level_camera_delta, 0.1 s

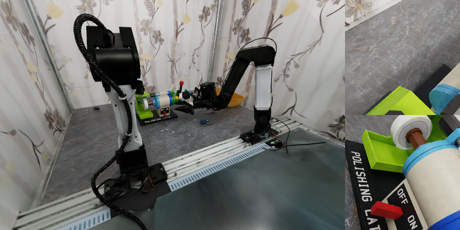R 27 334 712, -95 23 19, 2 -59 80, 33. L -174 243 730, 28 47 83, 95 1 -33, 33. Camera 430, 0 48 88, 100 0 0

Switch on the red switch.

R541513509489498482501 L521485478501486499501
